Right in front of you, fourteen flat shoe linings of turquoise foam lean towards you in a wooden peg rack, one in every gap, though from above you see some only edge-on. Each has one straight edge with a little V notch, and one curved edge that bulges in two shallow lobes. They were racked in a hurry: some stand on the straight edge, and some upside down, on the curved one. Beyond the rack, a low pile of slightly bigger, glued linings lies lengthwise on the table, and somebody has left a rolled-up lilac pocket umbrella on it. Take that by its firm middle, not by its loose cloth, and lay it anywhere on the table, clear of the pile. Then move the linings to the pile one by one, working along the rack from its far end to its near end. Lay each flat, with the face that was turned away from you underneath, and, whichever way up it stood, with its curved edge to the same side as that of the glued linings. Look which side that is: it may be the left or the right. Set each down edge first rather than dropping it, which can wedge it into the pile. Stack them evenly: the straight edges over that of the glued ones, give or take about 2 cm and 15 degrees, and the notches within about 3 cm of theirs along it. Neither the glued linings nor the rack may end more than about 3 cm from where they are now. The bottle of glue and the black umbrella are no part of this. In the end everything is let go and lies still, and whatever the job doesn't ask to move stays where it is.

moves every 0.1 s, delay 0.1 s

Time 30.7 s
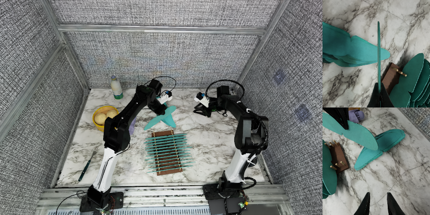C553 R556690394427562528536500593026 L508694391549586511570469435002

L507498543483452469499
L509498545488452466499
L511488548494452463500
R488502489500495496500 L512475552503453460499
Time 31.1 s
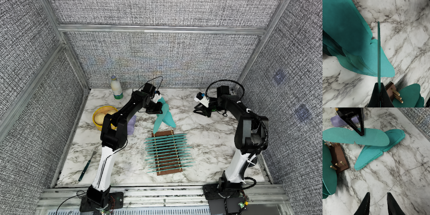C553 R556690394427562528536500593026 L506709398558579519581444485002

R476504478499491493500 L513461559511452458499
R461506462499485488500 L510458559515455460499
R448507448499479484500 L507460558516457463499
R445505441500477481500 L505468546515469473499
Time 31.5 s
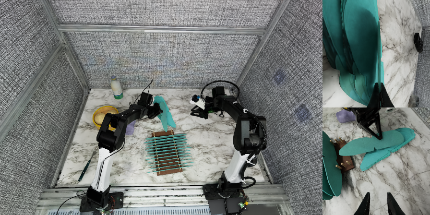C553 R546693386429568517524500597026 L507713409565559548560422515002

R447506441500477480500 L505479534514480481499
R451509442500478479500 L506492523511489488499
R453512444499479479500 L505507513508494493499
R453516456500484482500 L505509508506496495499
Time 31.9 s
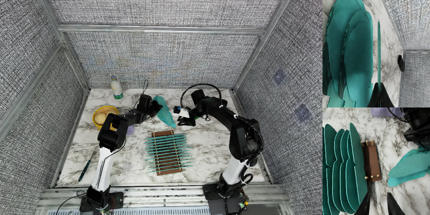C553 R525695367440580499496499600026 L507713416563547562547413517002

R451516469501489487500 L505504507506497496499
R459516488501496492500 L506495507506498497499
R466518499501501494500 L505496505504498498499
R481513505501504496500 L505495504503498498499
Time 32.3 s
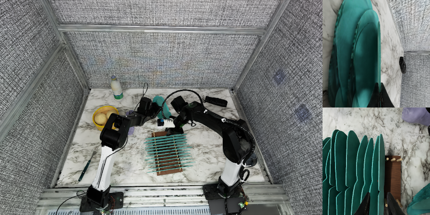C553 R510699356450586490482501598026 L507715417563545563546412516002

R490505508502504498500 L504495504503498498499
R495499508503503500500 L504495504503498498499
R496498507503502500500 L504495504503498498500
R496499506 L504495503503498498499
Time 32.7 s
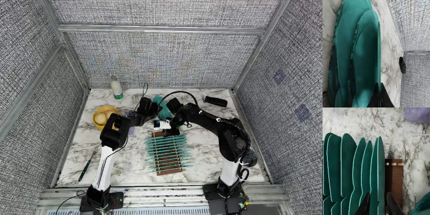C553 R509701357451586491485501599026 L507715417563544564545412516002

R497499505 L504495503503498499500
R497499504 L504495502
R498500503 L503496501
L501498501
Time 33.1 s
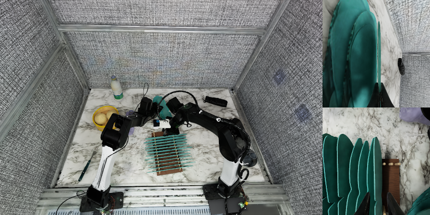C553 R509700358451587494486499599026 L508715418563542565544411515002

hold
hold
hold
hold
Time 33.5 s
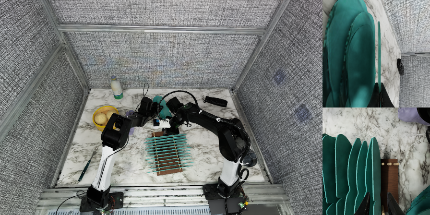C553 R508701359451587494486499599026 L508714418563541566544411514002

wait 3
R499511499 L500495500500501500525
R499522499500499500500 L500490501501501499525
R500531499 L493484499501500499517
R501536498 L485477497502498499500
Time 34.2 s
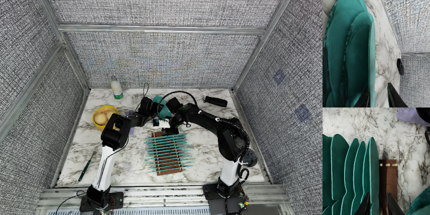C553 R508704360450587495487498599026 L508714418563542566544411514025

R501530499 L473469491501496499500
R500522501 L461455491503494499500
R500513500500499501474 L456449486510502506500
R501509499500499500474 L458451480517512514500
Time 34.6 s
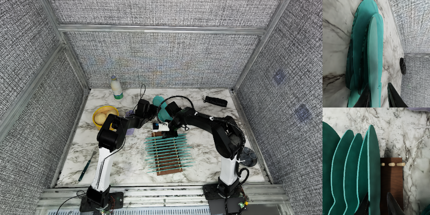C553 R507711360451587494487499599010 L499712413559545567545413518025

R502502497499499500490 L461458469523523524500
R503498496 L464464460526530530500
R503487496 L464467454527534534500
R502475497 L464467452529536535500
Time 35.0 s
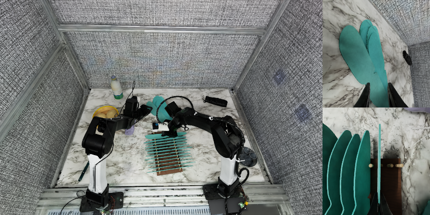C553 R507711360451587495486499599001 L485704403561547564567426491025

R501459498 L464468451529538536500
R502447497 L463471449528538537500
R502442501 L464475448527538536500
R502441504 L465479446525537536500
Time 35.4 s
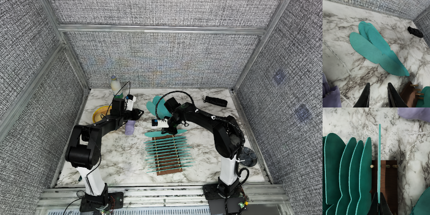C553 R506700362451587494486499599001 L471696391562554558579460453025

R505458500 L470483450522535532500
R509478493 L474485453519532528500
R512495489496499498499 L485490465512524519500
R510497491497499498499 L494493475507516510500
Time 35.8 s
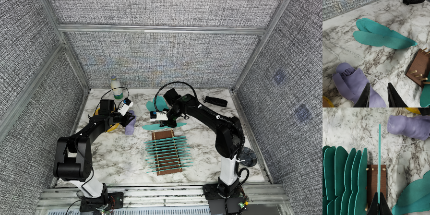C553 R505691364450587495486498599002 L461692381559562552569494428025

R508495494 L502494483503510504500
R507495495 L503492487502507501500
R506494497 L503490490502505499500
R504494498 L503489491502504498500
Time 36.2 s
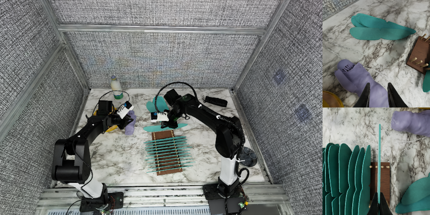C553 R506691363452587493485500599002 L461693378559564549565499424025

R502494498 L502489493501503498500
R500496498 L501492495
R499499498 L500496498
R499502498
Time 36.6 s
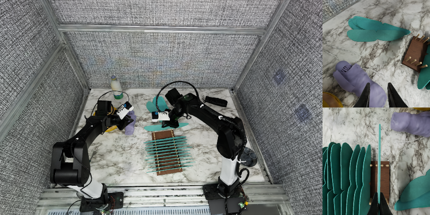C553 R507689363451587494485498599002 L462691376561563548562499422025

R499502499 L500498501
R499502499 L499498502
L499498502
L500498502
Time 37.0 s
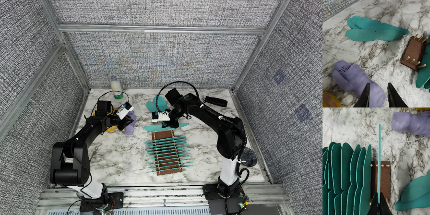C553 R507689362451587493485499599002 L462691376562563548562498422025

L500498502
L500498502
L500498502
L500498502
L500498502
R514501505500503502499 L509501508499490499540
R528500510500505503499 L518504513497481498540
R548498518501509505499 L529508520495468497526
R559491525503511508499 L534513523493459496506
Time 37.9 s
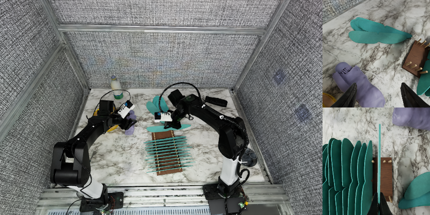C553 R515692364450586493490503600002 L467691378557563553570496429067

R564488526504511509499 L531514528492451496500
R564489526505510510499 L526516533491445496500
R563491525504509510499 L522520536490442496500
R562493523504508510499 L520518538491440496500
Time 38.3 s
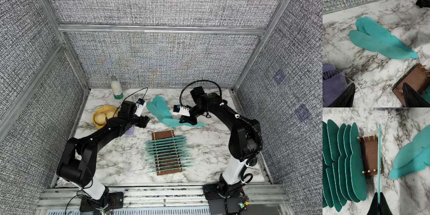C553 R538690373443582504508500600002 L484693384537567565591488461070

R563493522503508510499 L518518534492440496500
R563494519502508509499 L516521528491440497500
R560496518501507509499 L515526522490441499500
R557498519500507509499 L513530517488442500500
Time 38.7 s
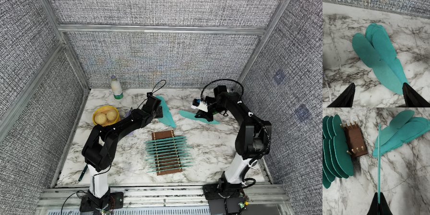C553 R561688381437576516522497598002 L498693397509570571597478510070

R545499517500505508499 L507538510488449502500
R536500512499503507499 L501545503488455505500
R517499505499500505499 L489554493489468508500
R505499501498499504499 L485557489491479511500
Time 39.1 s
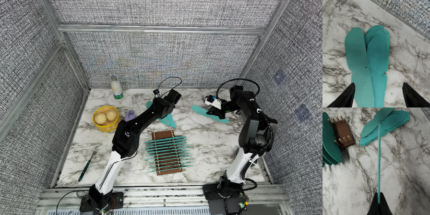C553 R576687387435572522529497596002 L509699406488575565582471549070

R498500499498498503499 L480547484492487512500
R498501499497499502499 L484531489496492511500
L489518494499495509500
L491513496500496508500
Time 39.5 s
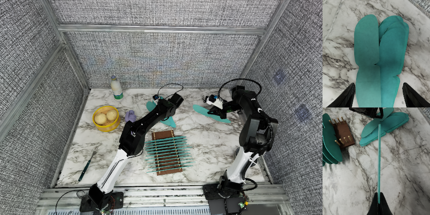C553 R575687386434572521528498596002 L506707403480579558579478557070

R499502501 L491513496500497508500
L492513496500497508500
L493513496499498507500
L494513496499498506500
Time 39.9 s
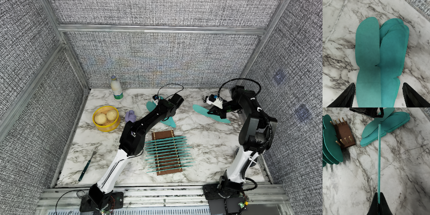C553 R575688387433571520528500596002 L506708403477577559579479558070

L495510497498499505500
L496504499
L498500500
L500497501
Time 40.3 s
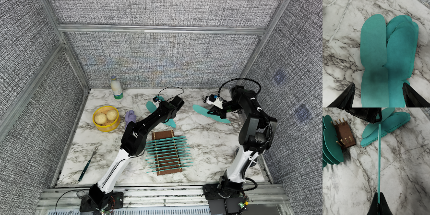C553 R575687386433571520528500596002 L504711402472577557579485559070

L501495502
L501497502
L501497501
hold
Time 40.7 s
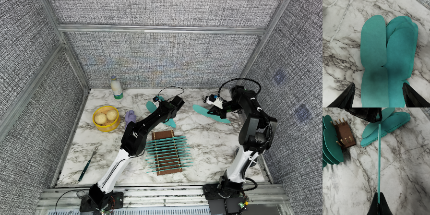C553 R575687386433571520528500596002 L504710402473577557579484559070

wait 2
L500507500
L500513499
L499517498
L500515499
L502509501
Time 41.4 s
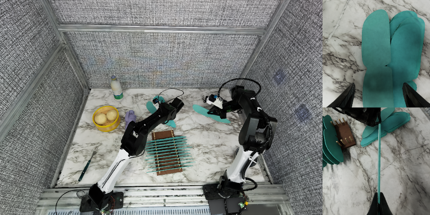C553 R575687387433571519528500596002 L503716401471578556579487560070

L503506502
L502504501
L501505500
L501506500
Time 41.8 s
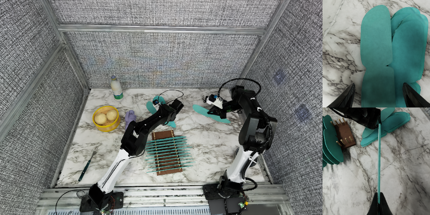C553 R575687387433571519528500596002 L504718401472577557579485559070

L500509499
L500508499
L500506499
L501503500
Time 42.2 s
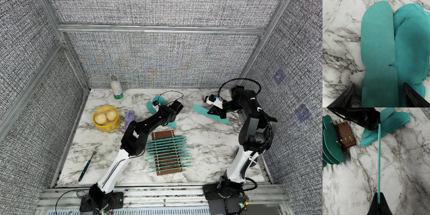C553 R575687387433571519528500596002 L504720401472577557579485559070

hold
hold
L500502499
L500502499
L500502498
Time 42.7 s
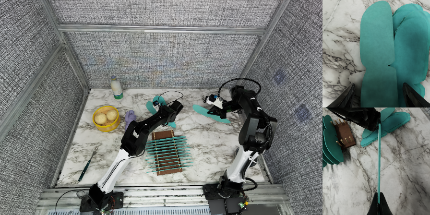C553 R575687387433571519528500596002 L504720401472577557579484559070

hold
hold
hold
hold
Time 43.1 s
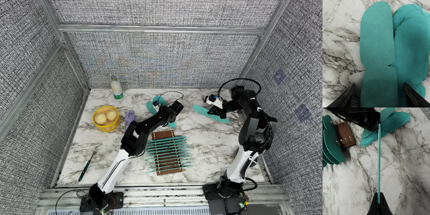C553 R575687387433571520528500596002 L504720401472576558579484559070

hold
hold
L501501499499500499495
L501502499499500499495
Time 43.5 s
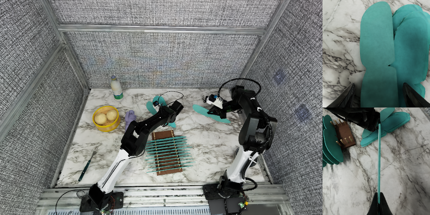C553 R575687387433571520528500596002 L504720401472576558579484559069

L502502500499500499494
L502501500499500499494
L503489502501500497494
L505477504504500495494
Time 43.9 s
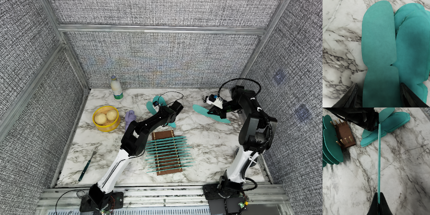C553 R575687387433571520528500596002 L503720401471577557579485559060

L507462506506500493494
L507449507509500492494
L505451508509500494494
L503459507508499496494
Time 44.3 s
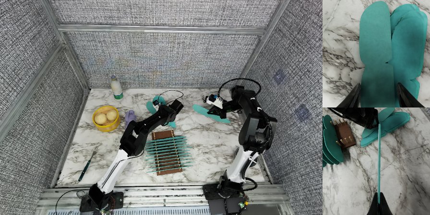C553 R575687387433571520528500596002 L505714401476577559579480558051

L501473506506499498494
L500483505505499499494
L500483505505499499500
L499484505504499499500
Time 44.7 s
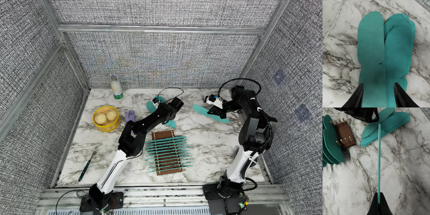C553 R575687387433571520528500596002 L505712401477577560579478558043

L499484504504499500500
L499484504504499500500
L500486504504499500500
L499489504503499500500
